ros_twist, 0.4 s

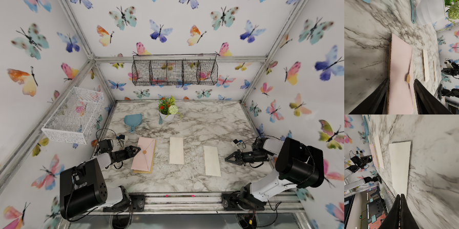R 204 -273 50, 9 81 -58, -6 -58 -81, 0. L 267 286 48, 53 -60 -60, -6 -73 68, 48. Camera -52 60 796, 63 0 -77, -1 -100 0

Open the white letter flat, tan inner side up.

right_twist: {linear: {x: 0.000, y: 0.000, z: 0.000}, angular: {x: 0.00, y: 0.00, z: 0.00}}
right_gripper: {position: 0.000}
left_twist: {linear: {x: 0.007, y: 0.060, z: 0.035}, angular: {x: -0.30, y: 0.02, z: 0.00}}
left_gripper: {position: 0.049}
